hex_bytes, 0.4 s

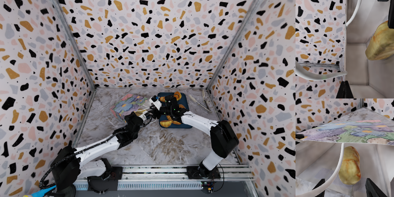R 24 707 482, -84 44 31, 43 20 88, 58. L -84 681 442, -8 29 95, 37 90 -24, 2. Camera 896, 2 77 64, 100 -2 0

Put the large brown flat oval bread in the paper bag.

78F94E60F69180390468A7F07CC81D7578197CAFFF
